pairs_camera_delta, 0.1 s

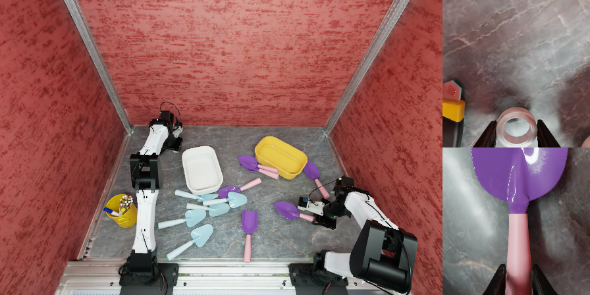R 385 294 861, -21 56 80, 39 -71 59, 23. L -236 6 1097, 8 40 91, 96 23 -18, 38. Camera 887, 2 -63 -78

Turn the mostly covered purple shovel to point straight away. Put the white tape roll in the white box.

R: position x=+1 y=-8 z=-15 rotation rx=-1.6 ry=+9.5 rz=+9.6 grip=-23 | L: position x=+19 y=-44 z=-86 rotation rx=+3.6 ry=-0.8 rz=-3.3 grip=-38
